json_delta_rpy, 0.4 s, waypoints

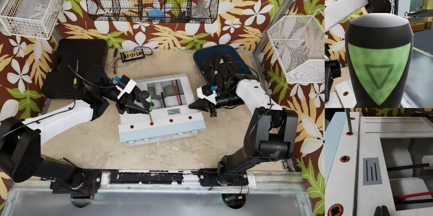R 245 -171 180, -2 93 -37, 100 3 2, 0. L 181 -4 294, -46 -89 0, -89 46 -1, 29. Camera -113 -36 834, 48 -2 -88, -2 -100 1

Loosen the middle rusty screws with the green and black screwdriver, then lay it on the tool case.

{"right": {"position": {"x": -6.7, "y": -4.3, "z": -17.4}, "rotation": {"roll": -3.9, "pitch": 1.4, "yaw": 0.9}}, "left": {"position": {"x": -3.0, "y": 1.5, "z": -12.5}, "rotation": {"roll": 0.9, "pitch": 1.3, "yaw": -0.5}, "grip": 0.00}}
